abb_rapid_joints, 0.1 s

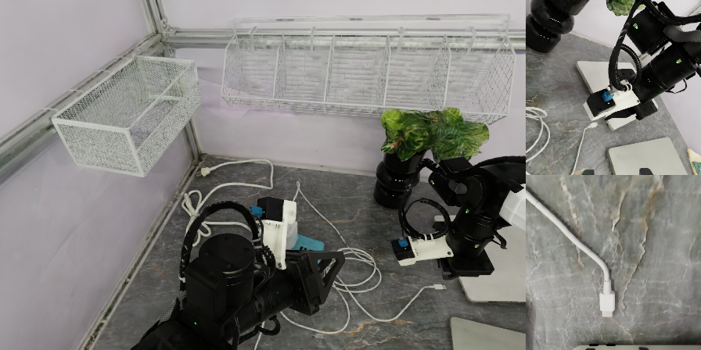R joints 25 144 136 -82 1 -76, 439 -98 63, 1 0 -100, 98 18 1, 24. L joints -19 59 32 12 23 -36, 311 125 233, 71 -67 -24, -38 -64 66, 24. Camera 56 132 640, 69 23 -68, 24 -97 -7
T_ROB_R: MoveAbsJ [25.4,143.6,136.4,-82.4,0.8,-75.5], vmax, fine, tool0;
T_ROB_R: g_MoveTo 24.0;
T_ROB_L: MoveAbsJ [-18.7,58.6,32.1,11.8,22.6,-36.4], vmax, fine, tool0;
T_ROB_L: g_MoveTo 24.3;

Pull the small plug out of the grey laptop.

T_ROB_R: MoveAbsJ [25.5,143.1,136.4,-82.1,0.9,-75.4], vmax, fine, tool0;
T_ROB_R: g_MoveTo 24.4;
T_ROB_L: MoveAbsJ [-19.0,58.5,32.6,12.6,22.4,-36.2], vmax, fine, tool0;
T_ROB_L: g_MoveTo 23.9;
